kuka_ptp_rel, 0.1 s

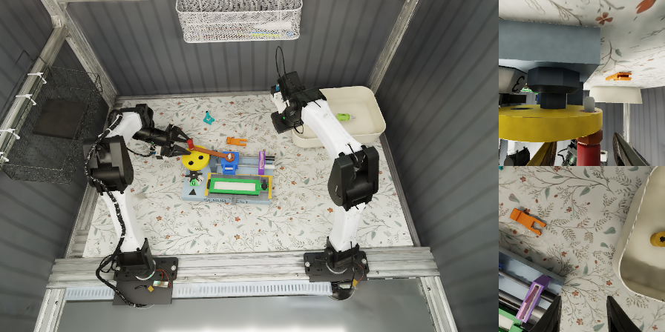R joints 18 108 101 -58 0 -4, 431 -157 182, 40 15 -90, 38 -93 1, 43. L joints 3 125 98 -67 56 -85, 409 184 101, -2 -83 -56, 100 -1 -3, 48. Camera -182 -48 959, 50 1 -86, -3 -100 -3

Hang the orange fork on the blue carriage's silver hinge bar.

L: PTP_REL {A1 0.00, A2 0.00, A3 -0.07, A4 0.17, A5 0.14, A6 -0.02}
L: GRIP(48.5)
